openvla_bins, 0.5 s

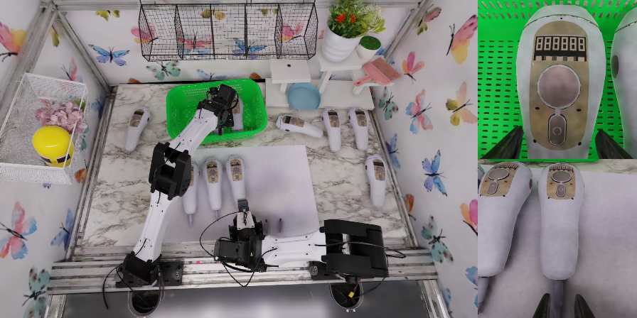R 14 186 854, -12 -47 87, 99 -13 6, 20. L -87 -153 1022, -12 -6 99, 99 -12 11, 69. Camera 894, 2 -44 -90

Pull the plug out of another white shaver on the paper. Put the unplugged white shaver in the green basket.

128 128 128 128 128 128 55 130 122 113 132 128 129 187
